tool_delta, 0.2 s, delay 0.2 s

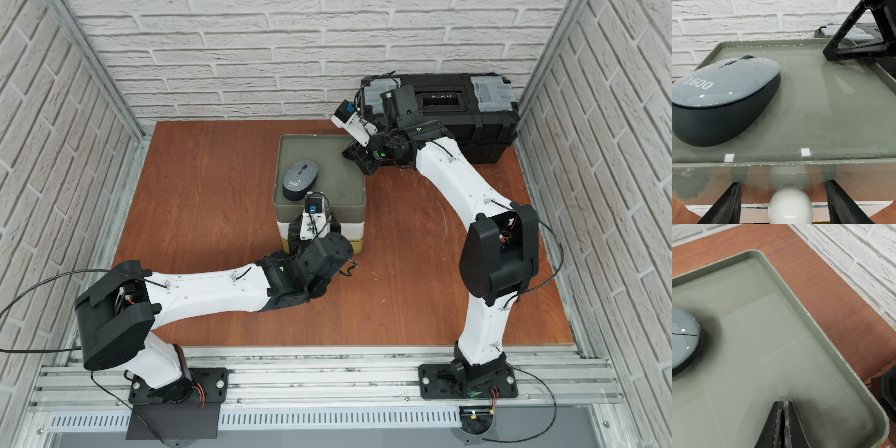R 17 686 592, -64 65 40, 52 -2 86, 0. L -52 718 439, 2 32 95, 100 2 -3, 57. Camera 908, -1 86 51, 100 2 0

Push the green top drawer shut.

R490497507503497502500 L498503512500500499501
